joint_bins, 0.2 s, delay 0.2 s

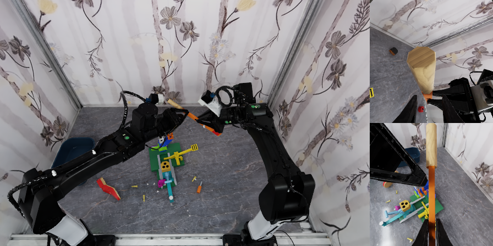R joints 7 92 93 -52 -51 -44, 372 -124 318, 29 82 -49, 94 -34 -1, 8. L joints -43 92 80 -2 3 -65, 373 -57 344, 67 -70 -25, -16 -46 87, 30. Camera -128 -65 903, 64 0 -77, 0 -100 0

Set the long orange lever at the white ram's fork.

128 128 128 128 128 128 0 128 131 131 129 128 128 87
